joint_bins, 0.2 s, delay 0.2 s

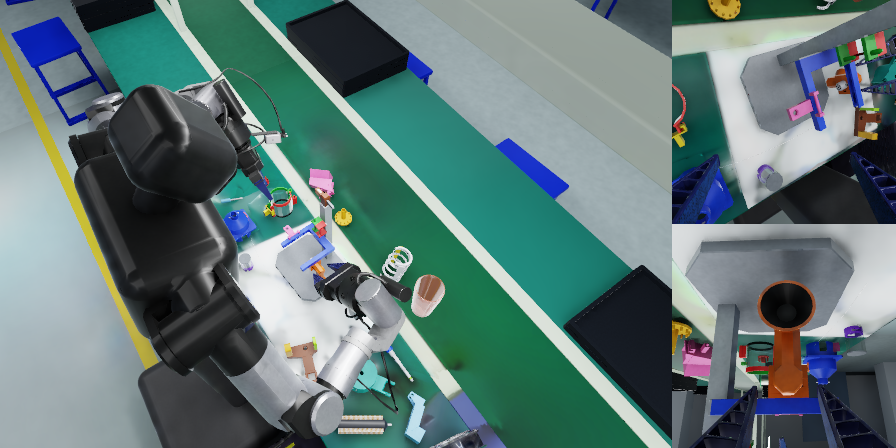R joints -19 -38 19 -96 -87 75 13, 292 -68 133, -5 74 -67, -100 -7 0, 47. L joints -1 61 6 -136 83 78 60, 273 182 246, 22 -53 -82, -23 -85 48, 103. Camera 26 -536 1228, 29 45 -84, 83 -55 0

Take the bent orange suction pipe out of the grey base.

128 130 130 129 130 127 128 115 128 128 128 128 128 128 128 255
